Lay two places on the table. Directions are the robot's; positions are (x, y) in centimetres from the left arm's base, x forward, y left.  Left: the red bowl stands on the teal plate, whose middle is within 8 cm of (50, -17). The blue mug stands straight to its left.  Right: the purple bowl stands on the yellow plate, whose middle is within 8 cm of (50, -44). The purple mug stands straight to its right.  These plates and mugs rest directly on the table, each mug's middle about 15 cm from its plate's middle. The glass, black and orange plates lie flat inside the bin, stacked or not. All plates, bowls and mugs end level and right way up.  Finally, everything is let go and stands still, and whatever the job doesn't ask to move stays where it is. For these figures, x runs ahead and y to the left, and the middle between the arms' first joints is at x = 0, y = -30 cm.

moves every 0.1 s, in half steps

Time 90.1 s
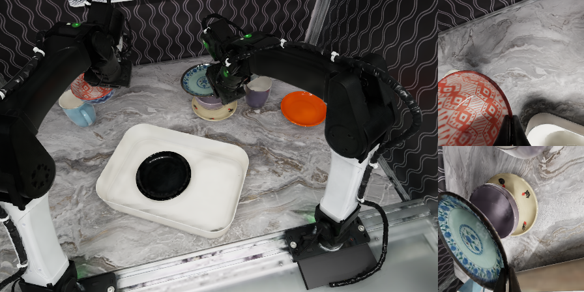C556 R493647394477589540545546423004 L425635391482586547598520502004

R381460544525458524497 L487456478509502504497
R379464541525456524497 L489458479509502504497
R383460544525460524497 L489460479509502504497
R381466542525458526497 L489458475510502502497
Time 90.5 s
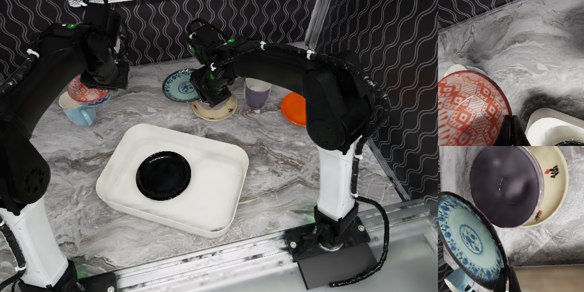C556 R481652395469589534556546431004 L424634389481586547598520502004

R379470541525456526497 L489454475512502503497
R386468541524458528497 L489456477512502503497
R384476540524456528497 L491458475514500503497
R382482538524456528497 L494460474514500503497
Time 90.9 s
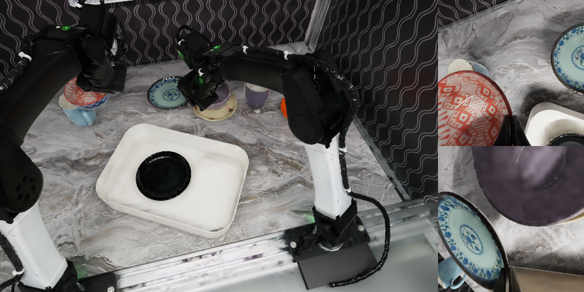C556 R471659396462588528566547441004 L423633385481587546598520501004

R382482538524456528497 L496464472514500503497
R380488538524456530497 L499466477514500503497
R383490536524456530497 L501472478514500503497
R383492536523456532497 L503480480514498503497
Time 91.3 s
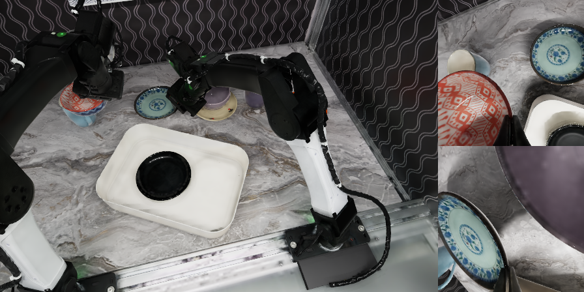C556 R461669396456588520574548453004 L422634380481587545598520501004

R387490535524460530497 L504484482514498503497
R396484533522464530497 L505480489514498503497
R407476529522468530497 L501476494516498504497
R414470527519472531497 L499472496516498504497
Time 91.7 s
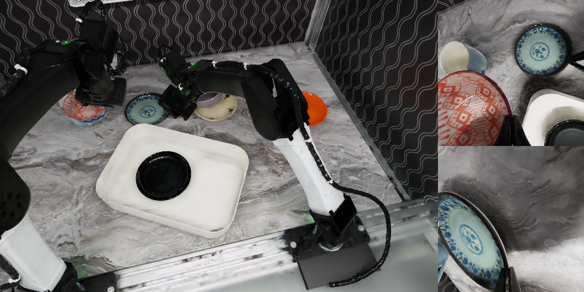C556 R453676398452586516578550463004 L424637377481588543598520501004

R425470523518476529497 L499472498516498504497
R433474521516480526497 L499472498516498504497
R444478518515484522497 L498472500515498506497
R451482515513486522497 L499474498515500506497
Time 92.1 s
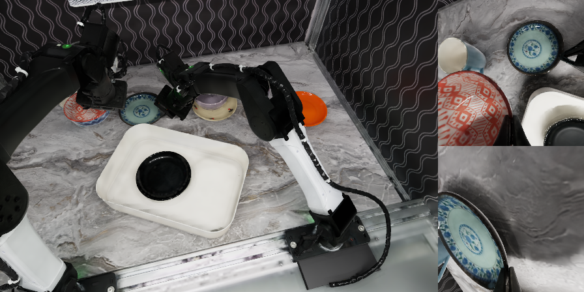C556 R449677399447584515577554468004 L424638375482588543598520501004

R456486514512486519497 L496472499515500506497
R458492513510486517497 L496472499513498505497
R460496511510486517497 L496472499513498505497
R465498510509488514497 L496472499513498505497
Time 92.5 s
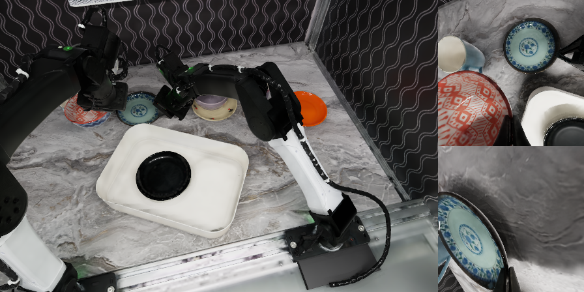C556 R447677399445582516577557470004 L424639375482589543598520501004

R467498509507490514497 L496472499513498505497
R471498508507490512497 L496470501515498506497
R471498508507490512497 L495468503515498506497
R473498508507492512497 L495468503515500506497
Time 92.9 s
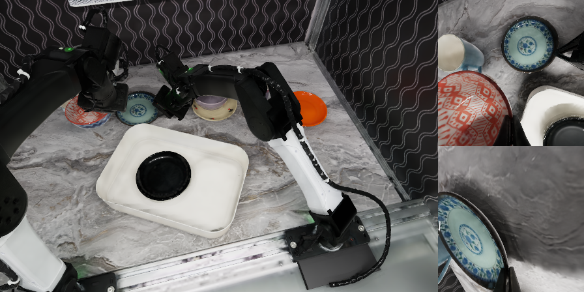C556 R446678400444581516576558471004 L424639374482589543598520501004

R473498508506492510497 L495466503515500506497
R474498506506492510497 L495470503513500505497
R478496505506492510497 L495480505509500504497
R485496503504494507497 L497494505
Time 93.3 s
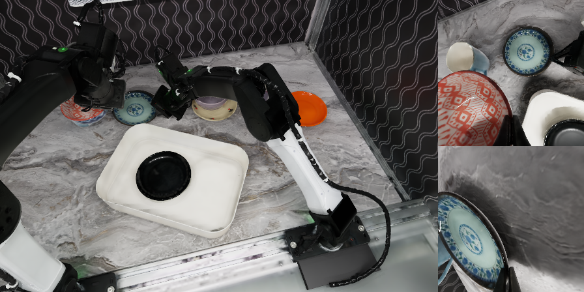C556 R444678400441579516575561474004 L424634375480585548598521503004

R491496502 L498506501
R494496501 L500508500
R498494501 L500506500
R498494500
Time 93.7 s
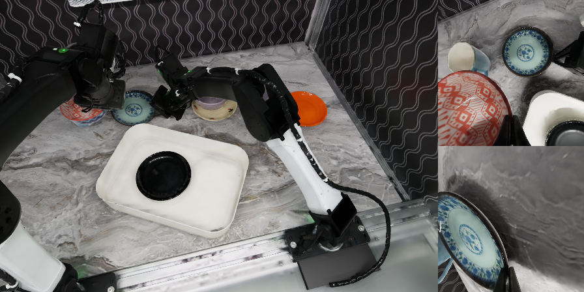C556 R443678400440578515575562476004 L423635375479585549598522503004

R498496500
R500494500
R500496500
R498496500
R500496500
R500496500
R498496500
R500496500
R500496500
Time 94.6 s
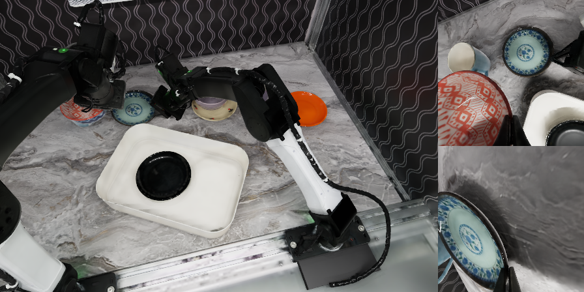C556 R443678400440578515575562476004 L423635375479585549597522503004

R500496500500500500524 L503506505
R500496500500500500524 L506508510
R500496500500500500517 L508512516
L510512521
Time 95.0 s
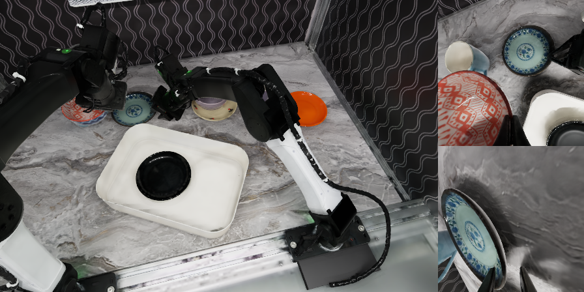C556 R443678400439578515574563476026 L424637375479586547597523502004

R503498503 L512508527
R503498503 L515504532
R505468503502502500500 L518504539507500497497
R507438504505502503500 L518506539507500497497
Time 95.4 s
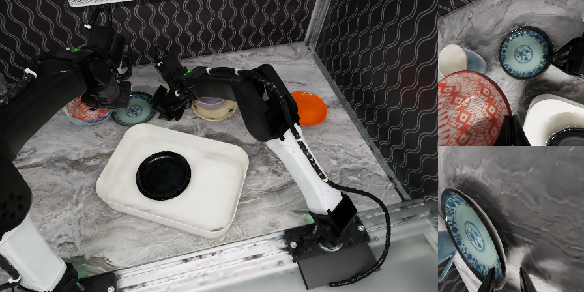C556 R443678400439578515575562476026 L425640379479586546597523501004

R516414504507504506500 L519510541
R520390503509504506500 L519512543504502499497
R541386499509510506500 L520512546
R561400496505516503500 L520512548505502497497
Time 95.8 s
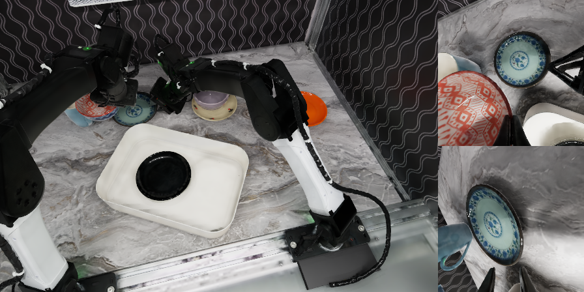C556 R445666398437576517573565477026 L427643384479586546597523501004

R582428491500522500500 L519510543505502497497
R593444499500528500500 L519508541507502497497
R587456506500528500500 L517506535505502497497
R586454510501530502500 L519506533505502497497
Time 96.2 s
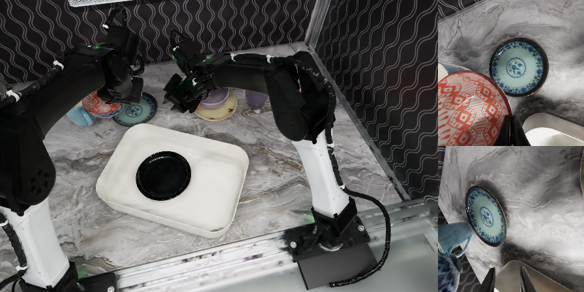C556 R457660395441578520572562469026 L429646389480586546597523500004

R584450509505532503500 L518506535
R589452505505534503500 L518506535504504499497
R593452507505536503500 L518508535
R594456510505538503500 L517508533
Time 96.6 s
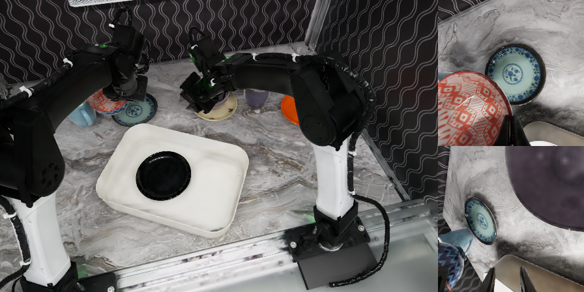C556 R470656393444579527567562459026 L431649393480586547597523499004

R597462508503538503500 L517508533
R600470505503540503500 L517508533
R600474503504540501500 L517508535505504497497
R602476503504542501500 L517508535
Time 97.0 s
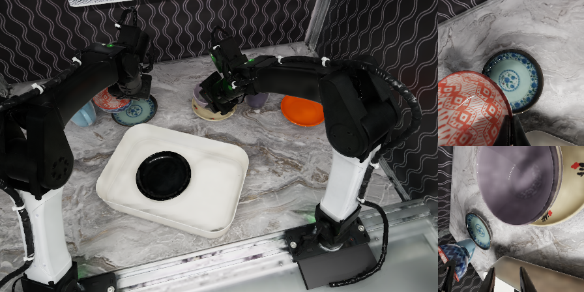C556 R484653392450579535560561449026 L432651397480586547597523499004

R601478505504542501500 L519508533
R604482504504544501500 L518508535
R604486504502544500500 L519510533
R604492502502542500500 L518510529
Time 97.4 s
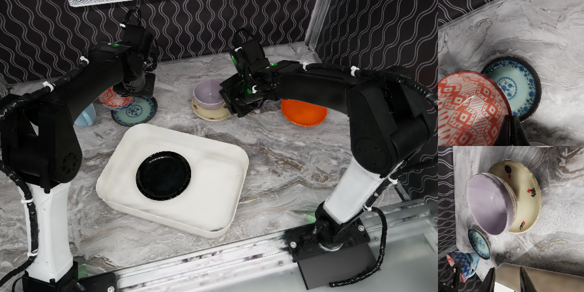C556 R499652391457579543550561438026 L434654402480586548597523498004

R605494500502542500500 L517510525
R606500496500542498500 L516508520
R604500496500542498500 L514506518503504497497
R604504496500542498500 L512506517
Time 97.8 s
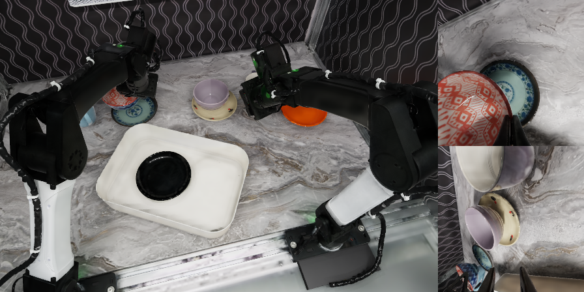C556 R513652391465579550538561430026 L435656404480586547597523498004

R609508493499542496500 L512508517
R609514491499542496500 L514510518
R608516488499540496500 L512510517
R606520486497540495500 L513510515
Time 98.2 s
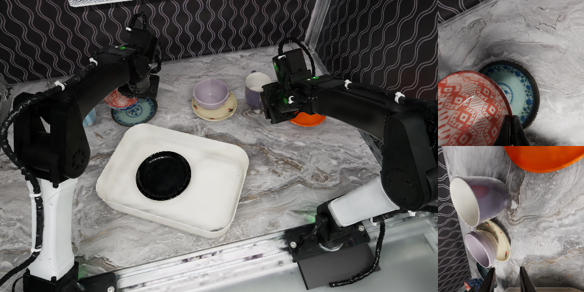C556 R529653390475580554525560424026 L435658405480586547597524497004

R606522488497538495500 L513510515
R604526487499536496500 L513512515
R604530485499536496500 L513516513
R572520490499526496500 L512516509
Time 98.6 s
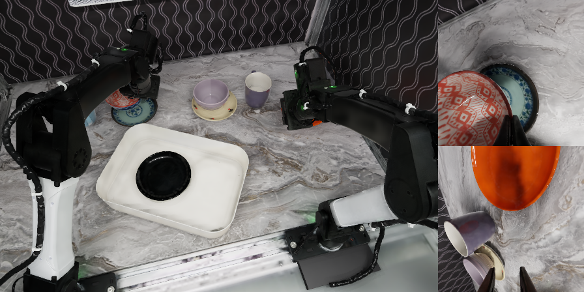C556 R544658387485582555513557419026 L435659406481585548597523498004

R569520496501524496500 L511520507
R572524498501524496500 L509526504
R586534493499526496500 L510532502
R569528494499520496500 L509534498
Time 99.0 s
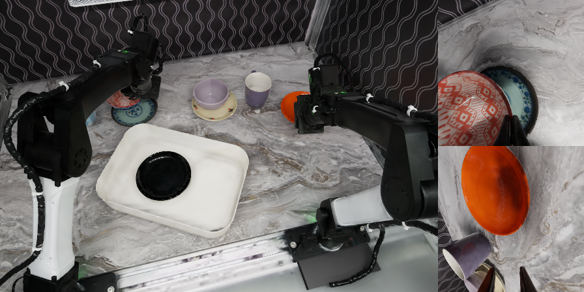C556 R554662387492583555504556417026 L436661407481585550597523498004

R552528498501514496500 L509532498
R539530501499510496500 L509528498
R537536500497508497500 L508526500
R531536501497508497500 L508526500
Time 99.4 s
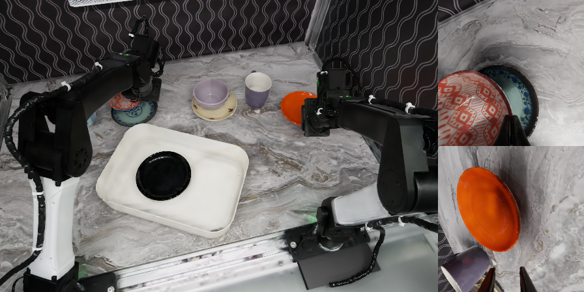C556 R560666387496583555500555416026 L436663407481585550597523498004

R527530500497506497500 L509524498
R523524499 L509524498
R520522501499504498500 L507526497
R518524502 L509528498
